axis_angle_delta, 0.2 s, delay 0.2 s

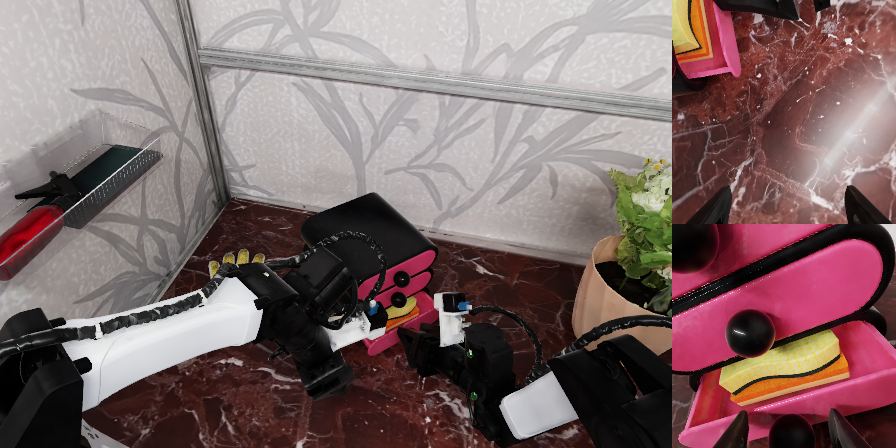R 406 18 50, 64 71 -31, 61 -71 -35, 51. L 248 132 127, 23 -29 -93, -80 -60 -1, 70. Camera -110 29 760, 72 20 -66, 27 -96 0

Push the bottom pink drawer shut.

right position: 1.6 2.7 -1.5; rotation: -0.59 0.79 0.17 2.5; gripper: 5.2
left position: -2.2 1.7 1.2; rotation: -0.04 0.79 -0.61 1.6; gripper: 7.0
